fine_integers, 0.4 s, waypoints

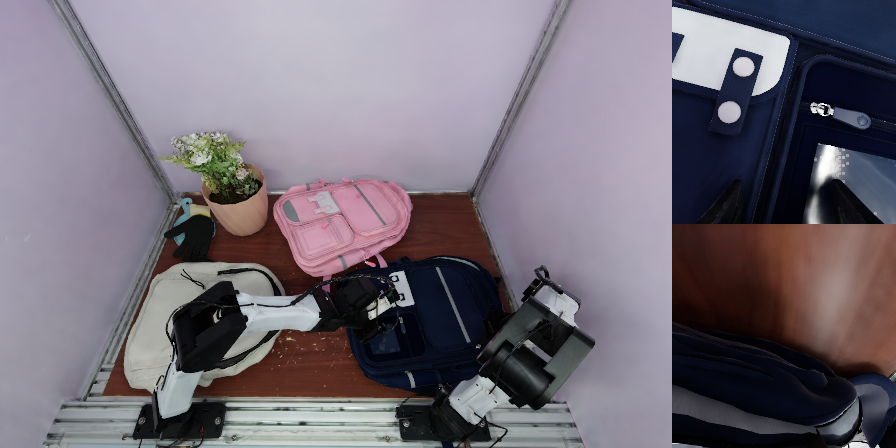R 165 -439 51, -2 26 -97, -100 -4 1, 10. L 235 -167 48, 24 -58 -78, -92 -38 0, 57. Camera -120 -71 876, 64 2 -77, 1 -100 -1
16494,-43867,5093,-21317,20476,2891,950,23468,-16703,4756,22068,-14738,7832,5703

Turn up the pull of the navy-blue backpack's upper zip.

16551,-43731,5703,-23039,22135,-787,0,22610,-15185,2329,22636,-15132,6898,5616
